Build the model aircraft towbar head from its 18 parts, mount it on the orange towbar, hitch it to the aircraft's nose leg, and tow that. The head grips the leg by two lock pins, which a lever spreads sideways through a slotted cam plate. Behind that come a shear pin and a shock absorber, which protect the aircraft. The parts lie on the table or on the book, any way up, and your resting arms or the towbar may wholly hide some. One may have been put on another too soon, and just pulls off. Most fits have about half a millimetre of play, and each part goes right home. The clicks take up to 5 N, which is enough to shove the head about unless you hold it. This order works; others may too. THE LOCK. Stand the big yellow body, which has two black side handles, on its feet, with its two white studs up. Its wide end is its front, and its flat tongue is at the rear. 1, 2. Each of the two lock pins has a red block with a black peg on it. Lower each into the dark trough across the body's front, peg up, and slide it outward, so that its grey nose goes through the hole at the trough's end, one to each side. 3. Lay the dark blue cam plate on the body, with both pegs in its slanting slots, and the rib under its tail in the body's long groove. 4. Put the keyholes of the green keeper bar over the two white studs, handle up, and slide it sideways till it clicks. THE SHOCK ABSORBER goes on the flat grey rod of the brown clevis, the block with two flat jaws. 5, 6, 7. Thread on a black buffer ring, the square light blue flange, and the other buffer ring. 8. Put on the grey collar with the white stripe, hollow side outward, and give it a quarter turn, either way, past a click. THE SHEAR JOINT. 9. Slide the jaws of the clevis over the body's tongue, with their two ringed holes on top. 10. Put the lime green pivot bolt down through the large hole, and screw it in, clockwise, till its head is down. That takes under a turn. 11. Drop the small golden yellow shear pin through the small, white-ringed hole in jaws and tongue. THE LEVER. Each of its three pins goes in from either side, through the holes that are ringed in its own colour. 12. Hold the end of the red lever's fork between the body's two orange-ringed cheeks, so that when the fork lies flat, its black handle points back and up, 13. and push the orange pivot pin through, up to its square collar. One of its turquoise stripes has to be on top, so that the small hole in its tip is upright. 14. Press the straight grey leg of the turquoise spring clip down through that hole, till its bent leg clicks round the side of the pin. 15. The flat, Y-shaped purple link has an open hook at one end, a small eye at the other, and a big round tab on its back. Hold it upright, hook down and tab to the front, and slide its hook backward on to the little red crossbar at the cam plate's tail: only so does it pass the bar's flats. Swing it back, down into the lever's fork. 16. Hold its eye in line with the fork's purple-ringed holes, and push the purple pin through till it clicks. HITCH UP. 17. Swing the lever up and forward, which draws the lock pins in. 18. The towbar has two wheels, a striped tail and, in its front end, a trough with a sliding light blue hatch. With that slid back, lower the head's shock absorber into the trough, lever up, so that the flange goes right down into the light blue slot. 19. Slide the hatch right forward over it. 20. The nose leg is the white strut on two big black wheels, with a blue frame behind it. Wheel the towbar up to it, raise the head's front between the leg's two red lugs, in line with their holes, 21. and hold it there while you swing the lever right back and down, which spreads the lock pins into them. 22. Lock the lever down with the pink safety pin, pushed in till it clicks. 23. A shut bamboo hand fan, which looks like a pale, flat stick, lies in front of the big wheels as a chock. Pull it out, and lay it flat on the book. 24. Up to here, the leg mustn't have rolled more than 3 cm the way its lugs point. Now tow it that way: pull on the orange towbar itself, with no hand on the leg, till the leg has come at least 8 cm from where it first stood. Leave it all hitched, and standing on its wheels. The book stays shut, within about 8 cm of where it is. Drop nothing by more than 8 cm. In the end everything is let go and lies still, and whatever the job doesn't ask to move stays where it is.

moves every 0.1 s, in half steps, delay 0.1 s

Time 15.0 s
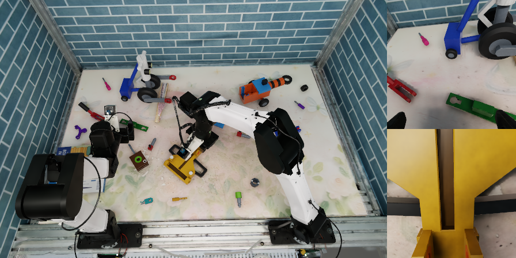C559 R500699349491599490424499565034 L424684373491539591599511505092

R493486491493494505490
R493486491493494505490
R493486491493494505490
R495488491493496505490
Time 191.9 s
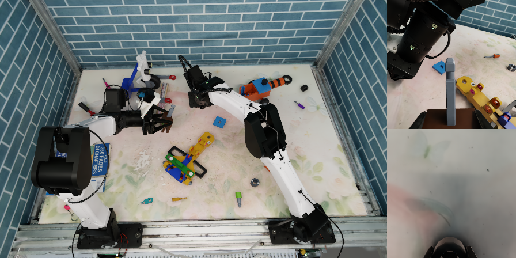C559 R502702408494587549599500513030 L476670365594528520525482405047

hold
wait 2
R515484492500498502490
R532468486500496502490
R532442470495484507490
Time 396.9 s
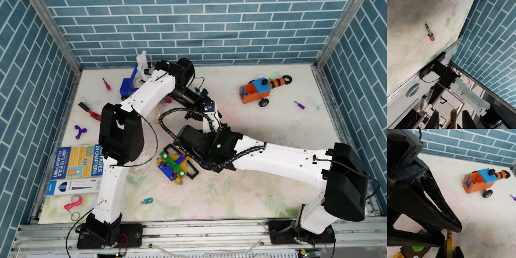C559 R515656352520547586596473493010 L518659355581540458555422531024

R504508499
R504508499
R504508499
R524518487 L485494506503500496500
R542528474 L468490514505500495500
R537536481487502504491 L452486513512502488500
R519530497477508517491 L435486517517500482500
R493528509470510524491 L423482505522498487500
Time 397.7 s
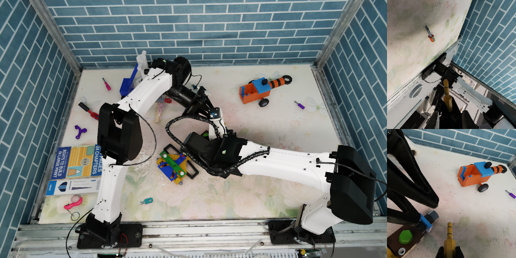C559 R520662350521552583596473493010 L511659358583540461552418526024

R484532512464512525491 L417468488526496489500
R479536509465510519491 L424448477529498492500
R479540503463510517491 L425434473537496497500
R482540497464510515491 L422442469538494505500
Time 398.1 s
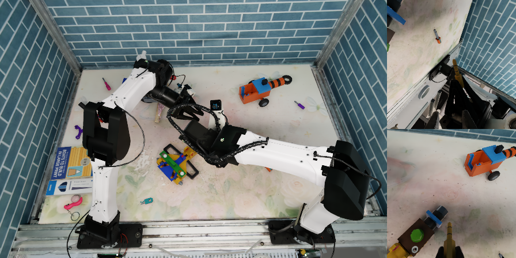C559 R517665353518565574598483491010 L499654357585543469549415518024

R484538498464512515491 L418462464533492513500
R484536498463512517491 L416472462532492517500
R486538496461514517491 L416478462531490521500
R489536494464514515491 L421484461527490520500
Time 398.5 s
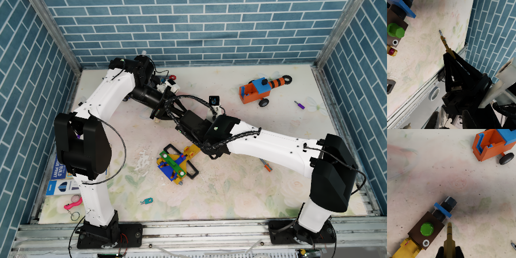C559 R514668354516576563599490487010 L487650351582553480555417509024

R487534492462516515491 L421490457527488522500
R488534488462516515491 L420496452529488524500
R490532488464516513491 L426502455525488524500
R492532487462518513491 L428506453527486524500
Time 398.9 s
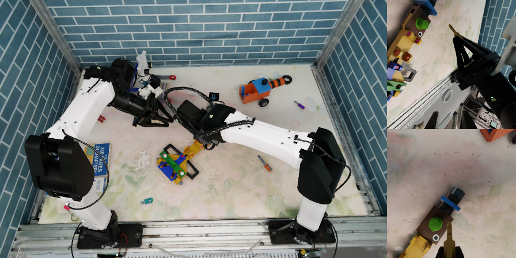C559 R512671355514585550598495481010 L475648344577563492564423504024

R492532485460520515491 L428514452527486526500
R492528485462520513491 L436518455523486525500
R494528483462520513491 L444530454524486528500
R495528481460522513491 L454542453526484530500
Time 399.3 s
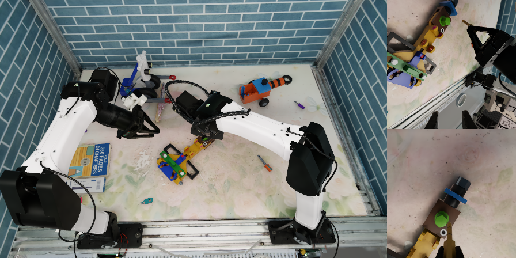C559 R510674356510592537596500473010 L466651335569572505572431501024

R497524479466518509491 L465540463519486525500
R497524479464520509491 L494532483516488518500
R497522477464518509491 L518528503512490512500
R497520481466518509491 L528534502509492507500
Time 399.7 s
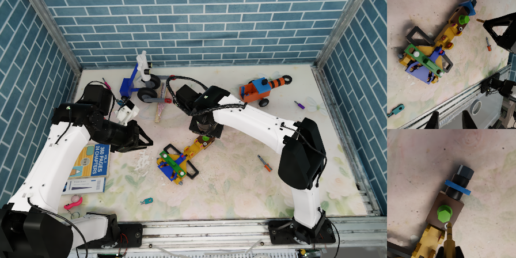C559 R508676355507597525594502466010 L466657330562578511579438500024

R499522480464520509491 L516520504507492505500
R497522477462524511491 L503504510508492501500
R495524477460524513491 L499498510508492501500
R495526475458526510491 L497498504506496501500
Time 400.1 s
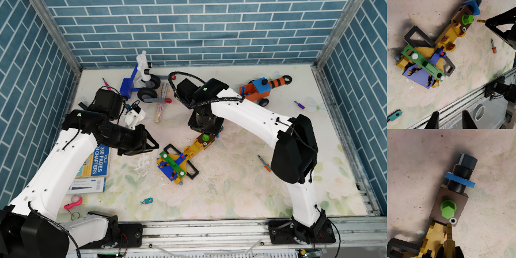C559 R507677355503599514591503458010 L467659331560579514579439501024

R499528476467520507491 L498500502506496501500
R501528476473512504491
R504528474480508501491
R505530478484506498491
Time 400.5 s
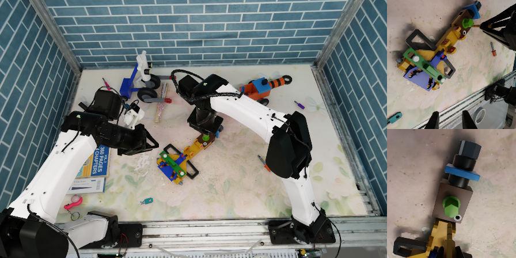C559 R505679355499600506588504452010 L467658331560578516579439501024

R509536481484506498491
R508534483486506498491
R506530485486504498491
R504522488488504498491
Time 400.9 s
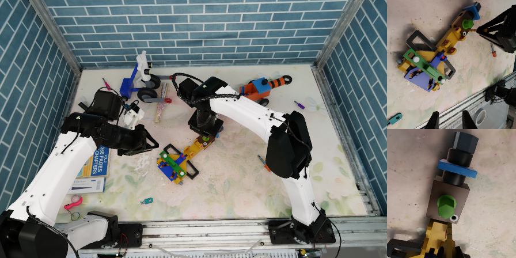C559 R506682353500600503587502451010 L467659331560578517580439501024

R503516490490504499491
R505516491490504499491
R505516491490504499491
R506516489490504499491
R505516491490504499491
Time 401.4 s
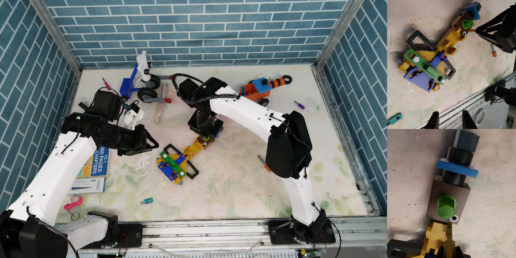C559 R506683353499600502587502450010 L467659331560578517580439501024

R505512491492502497491
R505508493494502497491
R503502494
R503498496
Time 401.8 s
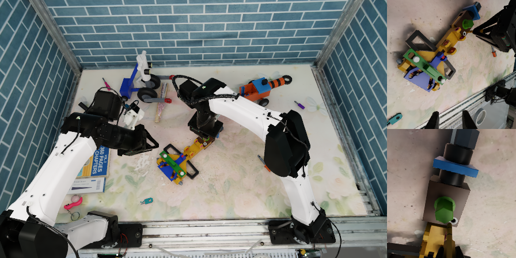C559 R506685353499600499586500449010 L467659331560578517580439501024

R503498496
hold
hold
hold
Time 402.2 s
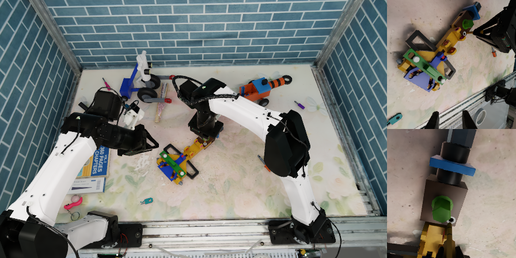C559 R506685352500600499586499449010 L467659331560578517580439501024

hold
R498502498
R497506495502502500491
R497506495
R496504497
R494496503
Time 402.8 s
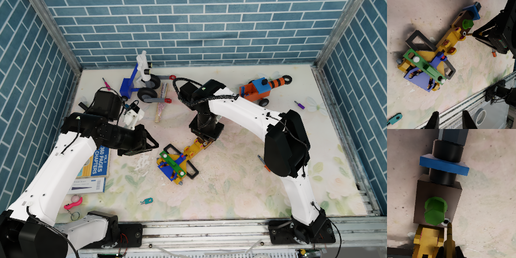C559 R507686351502600497585497448010 L467659331560578517580439501024

R494496503
R493494505
R493494505
R493494505
R493494505
R495494505
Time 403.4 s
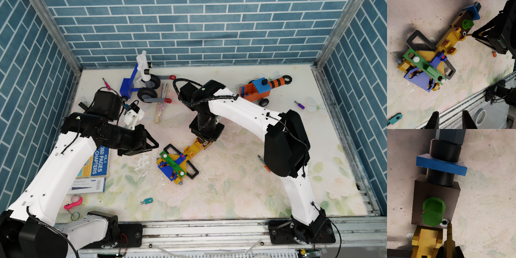C559 R507686351502600497585497448010 L467659331560578517580439501024

R495494505
R497494504
R498494502
R502494498
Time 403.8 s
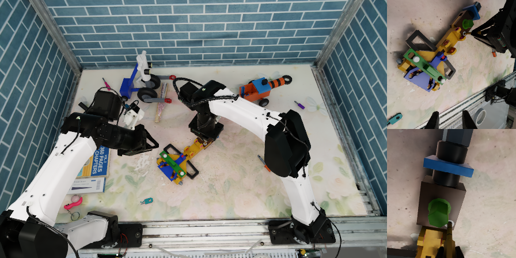C559 R506687352500600499585500447010 L467659331560579517580439501024

R505494497
R503494496
R503494496
R502494498
R500494498
R500496498
hold
